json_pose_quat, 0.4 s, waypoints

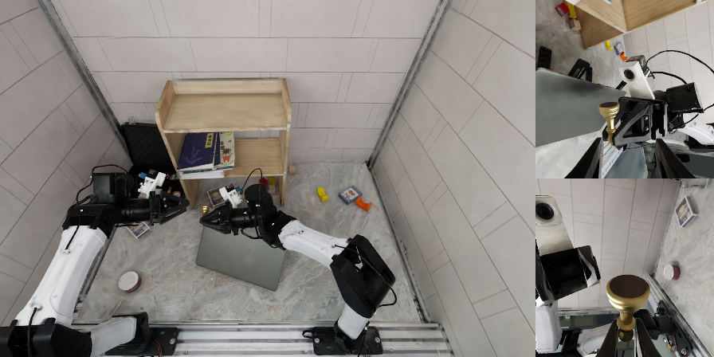R 264 115 266, 0 99 -17, 12 -17 -98, 13. L 281 170 319, 35 -86 -36, -18 -44 88, 44. Camera -120 -64 909, 65 -1 -76, 0 -100 0
{"right": {"position": [0.264, 0.115, 0.266], "rotation": [0.644, -0.763, -0.047, -0.038], "gripper": 0.013}, "left": {"position": [0.281, 0.170, 0.319], "rotation": [0.528, 0.825, 0.021, 0.200], "gripper": 0.044}}

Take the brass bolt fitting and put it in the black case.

{"right": {"position": [0.262, 0.118, 0.284], "rotation": [0.661, -0.745, -0.066, -0.057], "gripper": 0.008}, "left": {"position": [0.285, 0.169, 0.315], "rotation": [0.532, 0.824, 0.025, 0.193]}}
